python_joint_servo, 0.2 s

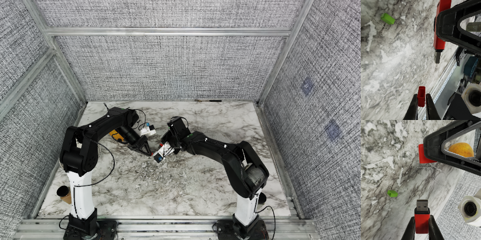R joints 39 105 69 -12 -12 -101, 358 21 115, 40 56 -73, 42 59 69, 16. L joints -16 120 93 -75 44 20, 303 94 109, -36 -61 -70, -37 -60 71, 8. Camera -138 -56 893, 64 0 -77, 0 -100 0
right.servo_j([0.674, 1.828, 1.203, -0.204, -0.214, -1.766])
right.gripper.move(0.016)
left.servo_j([-0.271, 2.098, 1.619, -1.317, 0.772, 0.345])
left.gripper.move(0.008)

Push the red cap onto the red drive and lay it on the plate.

right.servo_j([0.697, 1.886, 1.233, -0.155, -0.248, -1.784])
right.gripper.move(0.000)
left.gripper.move(0.000)
